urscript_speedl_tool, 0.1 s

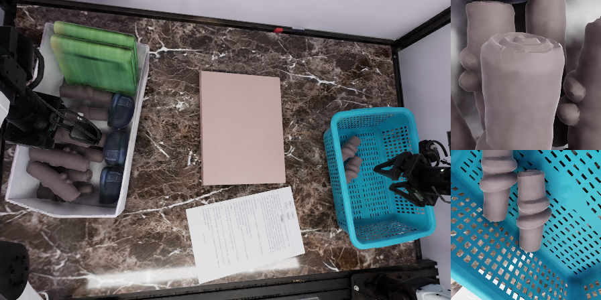R 521 545 21, -17 98 7, 76 18 -63, 66. L -237 624 111, 1 99 -15, -20 -15 -97, 44. Camera 702, 22 97 14, 98 -22 0

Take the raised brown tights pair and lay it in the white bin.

speedl(in_tool([0.000, 0.000, 0.000, -0.01, -0.02, -0.02]), a=5) # right
rq_move(79) # right
speedl(in_tool([-0.010, -0.004, 0.001, 0.04, 0.00, -0.01]), a=5) # left
rq_move(255) # left
